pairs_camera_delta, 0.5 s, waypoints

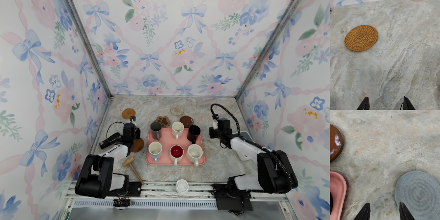R 331 135 942, -2 -8 100, 99 -14 1, 36. L -212 124 931, -6 -30 95, 99 10 10, 36. Camera 902, 1 -63 -78

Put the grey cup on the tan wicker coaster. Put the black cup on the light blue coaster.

R: position x=-71 y=-5 z=-49 rotation rx=-25.8 ry=-8.5 rz=-13.9 grip=-1 | L: position x=+72 y=+0 z=-37 rotation rx=-29.0 ry=+10.1 rz=+13.2 grip=-1
